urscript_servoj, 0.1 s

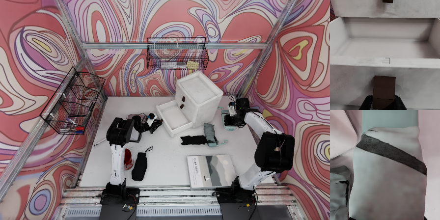R joints -8 97 72 -41 -2 -5, 395 -351 109, 41 -1 -91, -3 -100 0, 48. L joints -9 132 54 61 53 13, 451 102 39, 46 -87 -17, -88 -47 0, 20. Camera -131 68 882, 64 0 -77, -1 -100 0
servoj([-0.1315, 1.6950, 1.2543, -0.7188, -0.0387, -0.0887]) # right
rq_move(118) # right
servoj([-0.1572, 2.3024, 0.9505, 1.0618, 0.9261, 0.2284]) # left
rq_move(198) # left

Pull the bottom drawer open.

rq_move(239) # right
servoj([-0.1485, 2.2991, 0.9400, 1.0456, 0.9387, 0.2384]) # left
rq_move(255) # left
